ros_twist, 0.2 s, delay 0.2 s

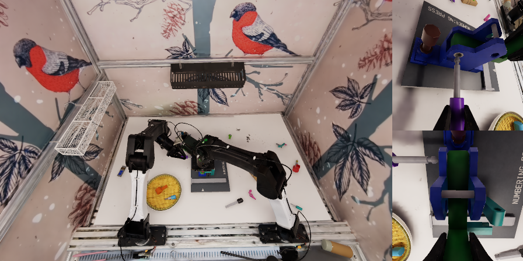R 274 35 108, 14 1 -99, -1 -100 -1, 24. L 366 134 73, -34 -73 -59, -87 0 50, 16. Camera -119 63 883, 64 0 -77, -2 -100 -1

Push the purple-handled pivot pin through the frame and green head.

right_twist: {linear: {x: 0.000, y: 0.000, z: 0.000}, angular: {x: 0.00, y: 0.00, z: 0.00}}
right_gripper: {position: 0.021}
left_twist: {linear: {x: -0.001, y: -0.002, z: 0.000}, angular: {x: 0.00, y: 0.00, z: 0.00}}
left_gripper: {position: 0.000}
